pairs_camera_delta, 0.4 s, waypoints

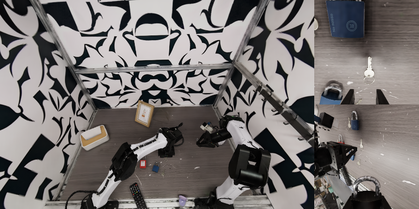R 258 239 745, -70 52 50, 72 48 50, 31. L 55 343 820, 0 72 70, 100 -3 3, 29. Camera 877, -2 -70 -72

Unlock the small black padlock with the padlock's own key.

R: grip=-31 | L: position x=+4 y=+15 z=+18 rotation rx=+0.7 ry=+0.8 rz=-0.1
